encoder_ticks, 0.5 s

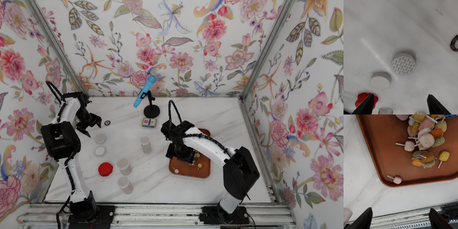R joints 43 96 79 -73 1 59, 217 -100 123, -1 0 -100, -30 -95 0, 79. L joints 13 128 115 -83 5 -46, 401 385 97, -7 -10 -99, 86 -50 -1, 74. Camera -130 -66 898, 63 1 -78, 1 -100 -1
2532,3143,2944,1216,2056,2721,79,2197,3500,3355,1103,2108,1520,74

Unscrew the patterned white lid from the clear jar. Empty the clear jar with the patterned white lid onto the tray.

done
